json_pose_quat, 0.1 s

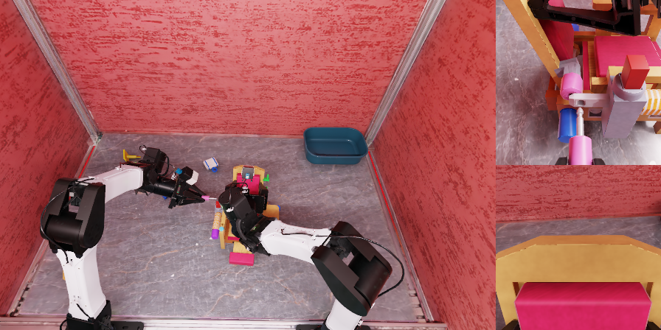R 386 -67 156, 95 -7 -31, -7 -100 0, 70. L 370 80 105, -6 -92 -38, -100 6 1, 13. Camera -117 -55 872, 63 -1 -78, 1 -100 2
{"right": {"position": [0.386, -0.067, 0.156], "rotation": [0.020, 0.808, -0.030, 0.588], "gripper": 0.070}, "left": {"position": [0.370, 0.080, 0.105], "rotation": [0.407, 0.572, -0.603, 0.379], "gripper": 0.013}}

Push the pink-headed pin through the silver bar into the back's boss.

{"right": {"position": [0.377, -0.069, 0.158], "rotation": [0.020, 0.780, -0.030, 0.625], "gripper": 0.059}, "left": {"position": [0.369, 0.077, 0.101], "rotation": [0.397, 0.572, -0.613, 0.374], "gripper": 0.000}}
